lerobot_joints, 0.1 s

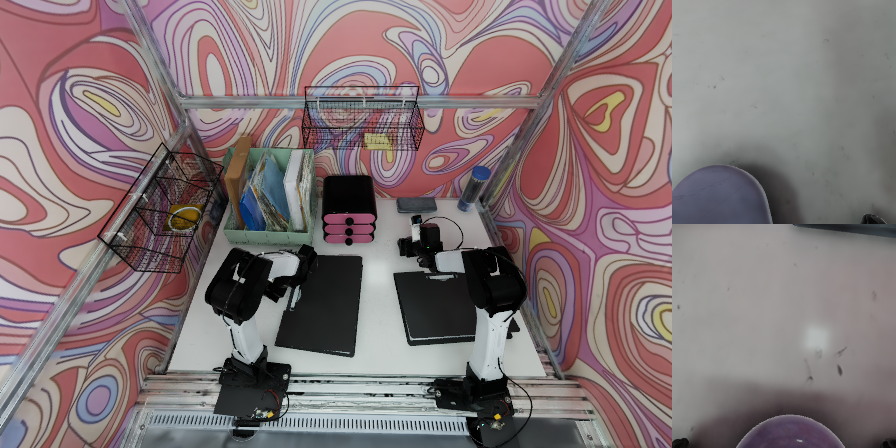R joints 15 120 63 18 -1 0, 504 -173 13, 75 20 -64, 25 -97 -1, 80. L joints -18 103 50 -41 -45 -98, 284 332 19, 17 68 -71, 98 -21 3, 81. Camera -143 38 891, 63 8 -77, 9 -100 -2
{"right_j1.pos": 14.5, "right_j2.pos": 120.2, "right_j3.pos": 62.7, "right_j4.pos": 17.6, "right_j5.pos": -0.6, "right_j6.pos": 0.0, "right_grip.pos": 84, "left_j1.pos": -18.1, "left_j2.pos": 102.6, "left_j3.pos": 49.5, "left_j4.pos": -40.8, "left_j5.pos": -44.5, "left_j6.pos": -98.4, "left_grip.pos": 84}

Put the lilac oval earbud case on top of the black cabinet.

{"right_j1.pos": 14.5, "right_j2.pos": 120.2, "right_j3.pos": 62.7, "right_j4.pos": 17.6, "right_j5.pos": -0.6, "right_j6.pos": 0.0, "right_grip.pos": 84, "left_j1.pos": -18.3, "left_j2.pos": 103.6, "left_j3.pos": 47.7, "left_j4.pos": -41.9, "left_j5.pos": -47.2, "left_j6.pos": -99.7, "left_grip.pos": 84}
